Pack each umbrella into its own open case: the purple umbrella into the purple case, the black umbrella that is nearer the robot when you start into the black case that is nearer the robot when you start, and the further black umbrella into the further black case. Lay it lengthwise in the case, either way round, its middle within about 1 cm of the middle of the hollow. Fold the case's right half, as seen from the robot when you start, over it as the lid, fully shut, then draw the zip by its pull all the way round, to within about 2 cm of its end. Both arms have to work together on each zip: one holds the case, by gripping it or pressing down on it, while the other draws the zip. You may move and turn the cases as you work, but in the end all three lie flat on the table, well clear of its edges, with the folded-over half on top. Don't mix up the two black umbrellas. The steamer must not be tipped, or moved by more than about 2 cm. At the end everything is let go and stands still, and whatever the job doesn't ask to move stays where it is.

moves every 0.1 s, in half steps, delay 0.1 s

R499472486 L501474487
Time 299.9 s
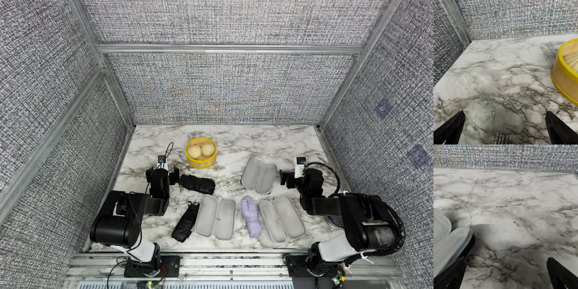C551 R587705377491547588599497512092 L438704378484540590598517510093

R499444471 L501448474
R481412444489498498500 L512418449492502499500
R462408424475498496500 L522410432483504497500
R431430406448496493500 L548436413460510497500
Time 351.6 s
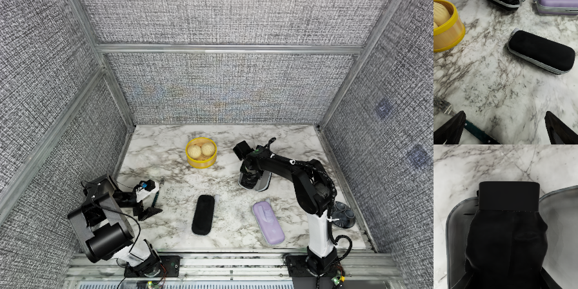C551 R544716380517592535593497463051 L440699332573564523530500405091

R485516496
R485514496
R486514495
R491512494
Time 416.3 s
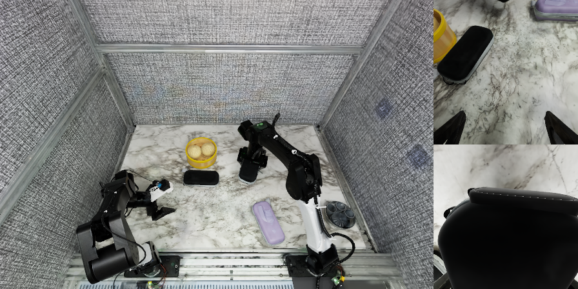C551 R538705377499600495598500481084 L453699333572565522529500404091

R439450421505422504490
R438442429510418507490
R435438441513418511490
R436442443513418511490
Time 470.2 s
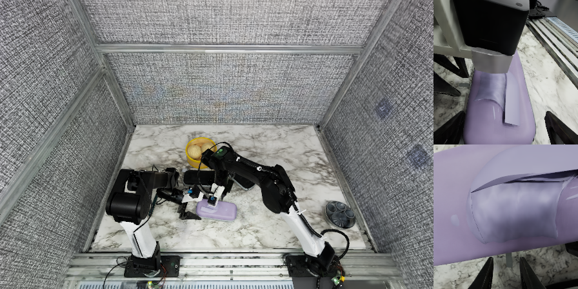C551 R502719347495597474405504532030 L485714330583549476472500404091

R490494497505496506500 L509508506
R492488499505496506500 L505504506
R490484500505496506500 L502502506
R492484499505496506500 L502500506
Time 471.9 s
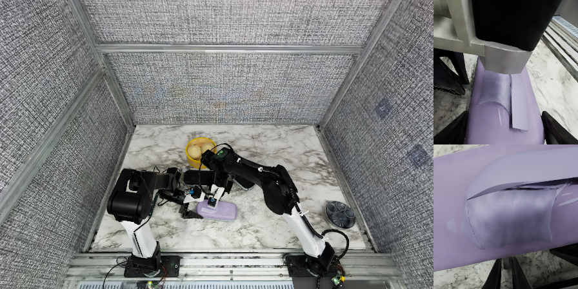C551 R500718346492597477405499530008 L486715330584549477473501404082

L500500500500500500479
L500500500500500500479
hold
R510502497499504498497 L499506498
R522502496497510500497 L498510497
R540502493497520500497 L498510497
R551502488494526499497 L498510497
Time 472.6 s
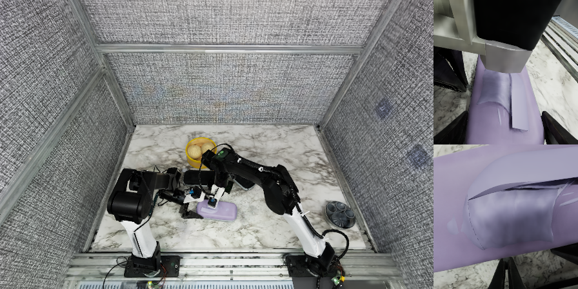C551 R501718346491597477405498532003 L486715330584549477473501404082

R561504488493532498497 L498510497
R565504487493536498497 L496510498
R569504486490540497497 L494510499
R569504486490540497497 L494510499
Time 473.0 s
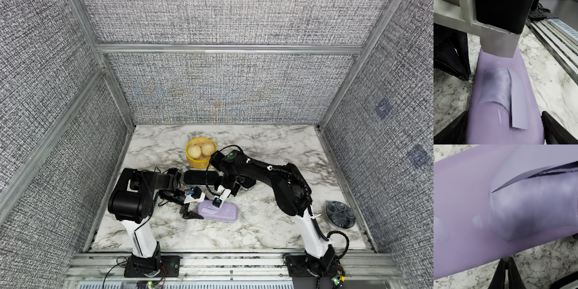C551 R508718344486597479411497545003 L487715330585547476473501404082

R562504487490546497497 L494510499
R554502485492552499497 L494510499504502505490
R546502481491556502497 L494510499504502505490
R539502479491558502497 L494510499504502505490
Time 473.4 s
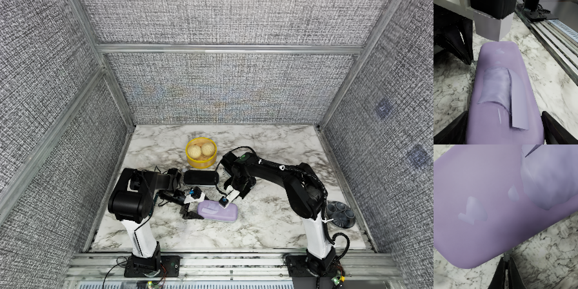C551 R518718343482597482424498565003 L487715330585547476473500404082

R532502476492560503497 L494510499504502505490
R527502473491560504497 L494510499504502505490
R522502469492562506497 L494508499
R519502469492562506497 L496508501
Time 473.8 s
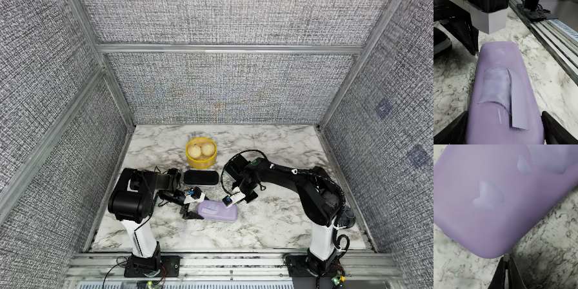C551 R524718340477596487444498583003 L487715330585547476473501404082

R514502468493562508497 L496508501
R508502467495562506497 L496506501
R502502466495562506497 L496506501
R498502467496562505497 L496506501
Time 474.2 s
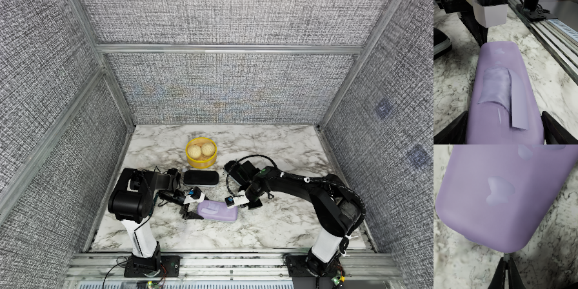C551 R527718335473596492466499594003 L487715330585547476472501404082

R495502466496562505497 L497506500
R491502467499564506497 L498506501
R489502468499564506497 L498506501
R486502471500564507497 L498506501
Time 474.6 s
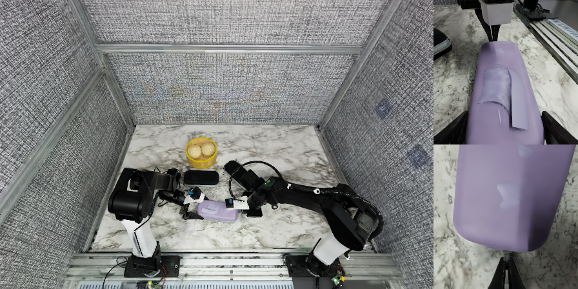C551 R528717328471596499492499600003 L487715330585547476472502404082

R487502475500566507497 L498506501
R485502476500566507497 L498506501
R485504479500566507497 L498506501
R485504479500568507497 L498506501
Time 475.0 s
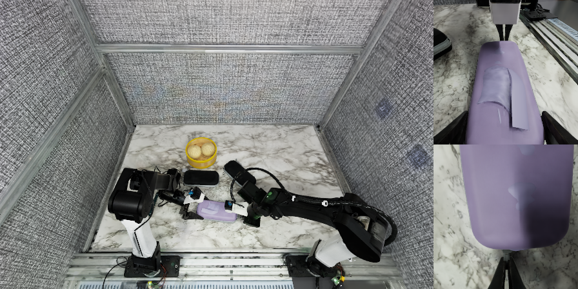C551 R527717322472596506519499598003 L487715330585547476472502404082

R483504480500568507497 L497506500
R481504481502568506497 L498506501
R478504484502568506497 L498506501
R478504487502570506497 L498506501
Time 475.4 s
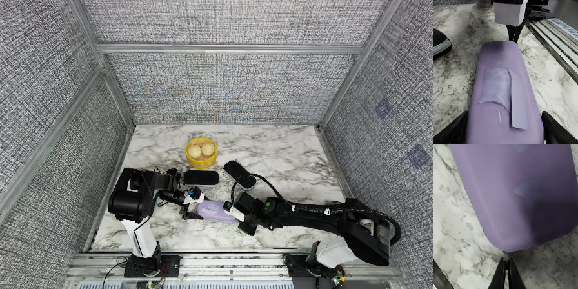C551 R524717316475596515547498588003 L487715330585547476472503404082

R475504489502570506497 L498506501
R470502492502570506497 L498506501
R466502498502568506497 L498504501
R466502500504568505497 L497504500496498505490
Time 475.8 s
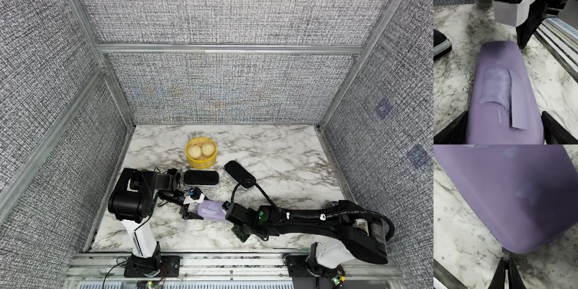C551 R521717313479595521567498574003 L487715330585547476472503404082

R465502503504568505497 L498504501496498505490
R466502508504568505497 L498504501
R467502512504568505497 L498504501
R467502512504568505497 L498504501
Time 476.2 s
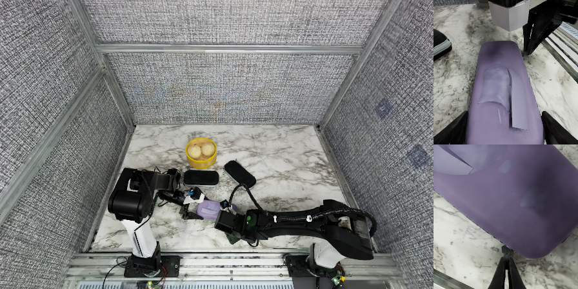C551 R515717312486596526585499552003 L487715330585547476472503404082

R461504514504564505497 L498504501
R456504515505560504497 L498504501
R450504517505556504497 L497504500
R453504517505550504497 L498504501
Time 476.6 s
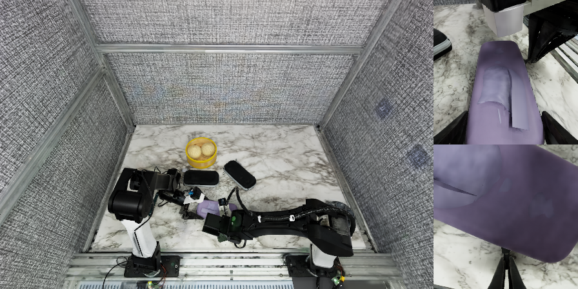C551 R508717312493596528596499527003 L487715330585547476472503404082

R465504516505538504497 L498504501
R471504514505532504497 L498504501
R472504516505528504497 L498504501
R469504515508526504497 L498504501
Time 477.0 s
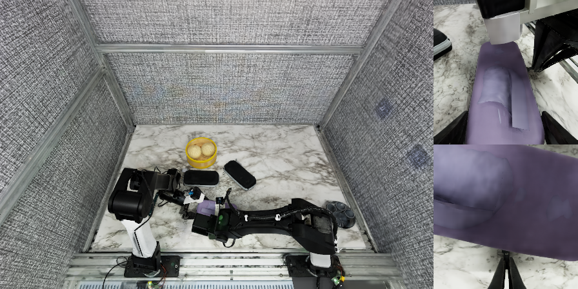C551 R503717313499596528600498509003 L487715330585547476472503404082

R470504517508522504497 L498504501
R476504515508516504497 L498504501
R476504515508514504497 L498504501
R475504516508514504497 L498504501
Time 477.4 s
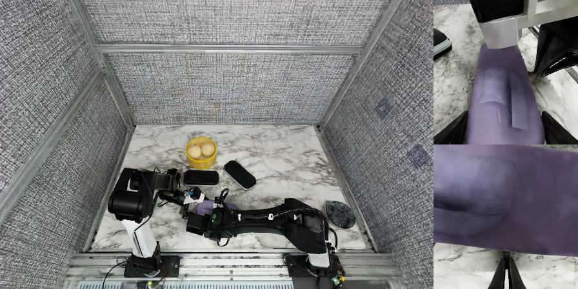C551 R501717313501596528600498501003 L487715330585547476472503404082

R470504517508516504497 L498504501
R472504516510514503497 L498504501
R479504515510510503497 L498504501
R483504515510506503497 L498504501
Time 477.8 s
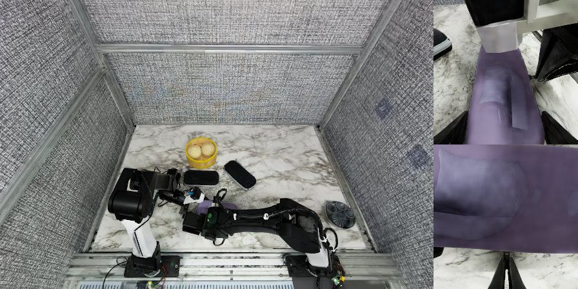C551 R498717313503596528600498495003 L487715330585547476472503404082

R488504514510504503497 L498504501
R488504514510504503497 L498504501
R488504514510502503497 L498504501
R488504514510502503497 L498504501
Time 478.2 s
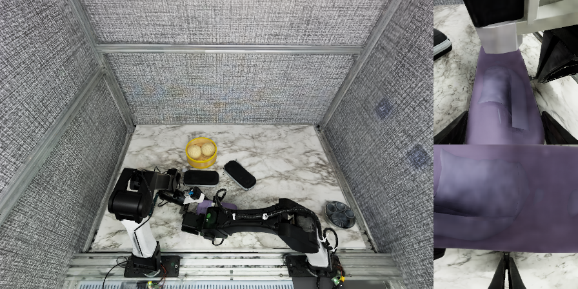C551 R498717313503596528600498494003 L487715330585547476472503404082

R491504514508502504497 L498504501
R492504513507502502497 L498506501
R492502513507502502497 L498504501496498505490
R495502514507502502497 L498504501496498505490
